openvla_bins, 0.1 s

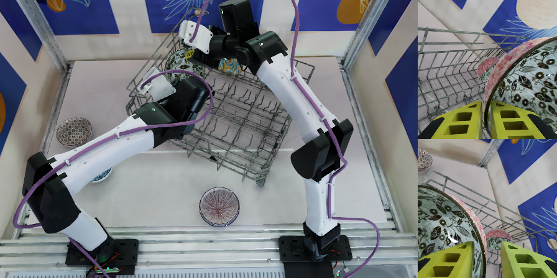R -50 -239 811, -73 -15 66, 21 -98 1, 21. L -99 -142 829, -22 -58 79, 70 -65 -28, 5. Camera 938, -1 -52 -86

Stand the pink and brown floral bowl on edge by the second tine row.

128 129 128 127 128 127 0 128 128 127 128 128 128 0
